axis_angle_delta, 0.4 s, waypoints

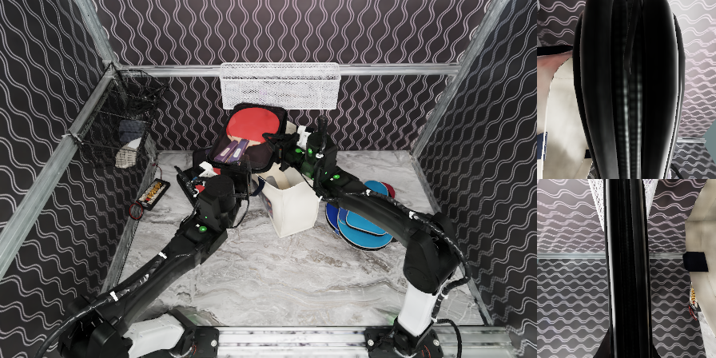R 452 68 354, 69 73 -2, -3 -1 -100, 16. L 365 126 356, 97 -22 -4, 3 -1 100, 15. Camera -137 62 892, 63 0 -77, 0 -100 0

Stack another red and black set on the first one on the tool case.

right position: 0.0 0.0 -0.2; rotation: -0.59 -0.01 0.81 1.3; gripper: 0.9
left position: 0.0 0.2 0.5; rotation: -0.11 -0.85 0.51 1.3; gripper: 0.0
